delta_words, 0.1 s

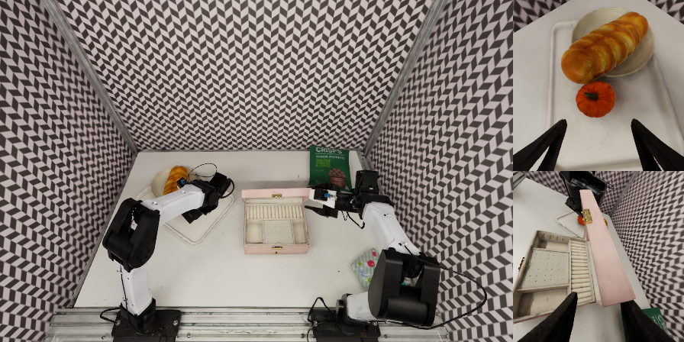R 174 694 440, -81 44 40, 19 -46 87, 55. L -249 817 487, -50 77 39, 64 2 77, 87. Camera 894, -1 78 63, 100 1 0

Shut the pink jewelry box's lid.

R right 5 down 16 near 31 tipaway 13 ccw 2 tipright 7 close 1 L right 0 tipaway 0 open 1
